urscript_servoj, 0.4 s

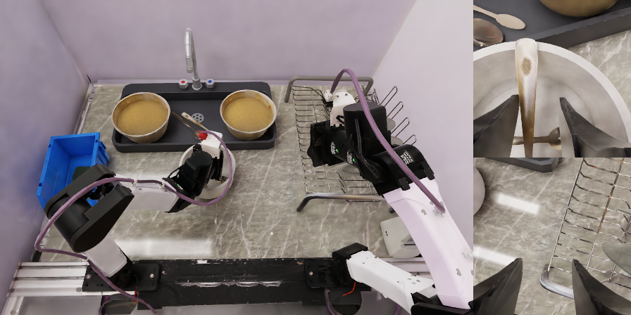R joints 20 59 70 -53 3 4, 257 -218 278, 73 21 -65, 27 -96 -1, 50. L joints -44 98 37 35 -24 -10, 345 55 80, 88 -28 -38, -30 -95 0, 39. Camera -121 9 860, 51 -3 -86, -2 -100 2
servoj([0.3572, 1.0372, 1.2214, -0.9211, 0.0449, 0.0644]) # right
rq_move(103) # right
servoj([-0.7692, 1.7093, 0.6519, 0.6077, -0.4116, -0.1813]) # left
rq_move(135) # left

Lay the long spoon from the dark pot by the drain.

rq_move(100) # right
servoj([-0.7555, 1.7341, 0.6539, 0.6149, -0.4162, -0.1815]) # left
rq_move(133) # left
